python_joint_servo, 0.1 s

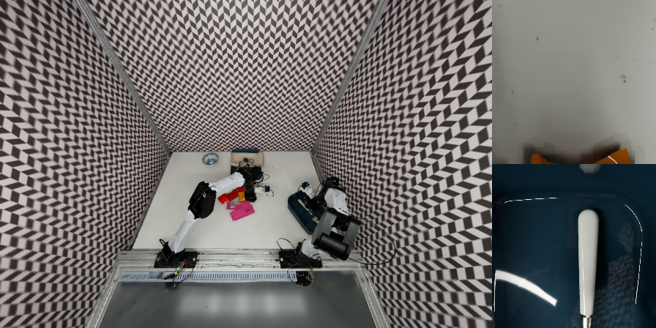R joints -30 84 53 -51 -15 -57, 254 -397 81, 23 15 -96, 48 -88 -3, 31. L joints -46 141 120 -58 7 44, 342 -84 21, 2 -22 -98, -100 2 -2, 66. Camera -112 -53 899, 63 1 -78, 0 -100 -1
right.servo_j([-0.520, 1.462, 0.929, -0.894, -0.263, -0.993])
right.gripper.move(0.031)
left.servo_j([-0.797, 2.452, 2.086, -1.017, 0.121, 0.769])
left.gripper.move(0.066)

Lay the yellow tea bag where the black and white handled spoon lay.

right.servo_j([-0.506, 1.437, 0.956, -0.900, -0.289, -0.974])
right.gripper.move(0.032)
left.servo_j([-0.799, 2.475, 2.041, -0.996, 0.119, 0.758])
left.gripper.move(0.067)
